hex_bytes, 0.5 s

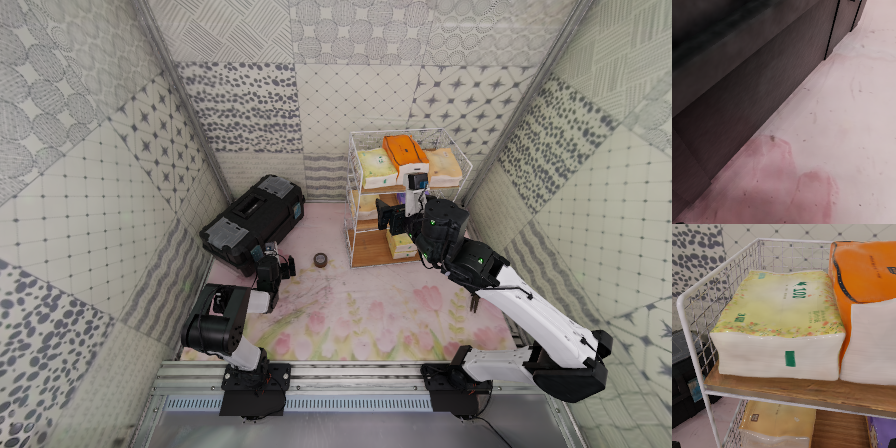R 157 444 442, -27 17 95, 96 0 28, 92. L -215 830 496, -7 47 88, 100 -3 9, 93. Camera 892, 1 77 63, 100 -1 0

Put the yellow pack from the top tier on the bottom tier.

7F679A8128268057E5000800800800800800800000
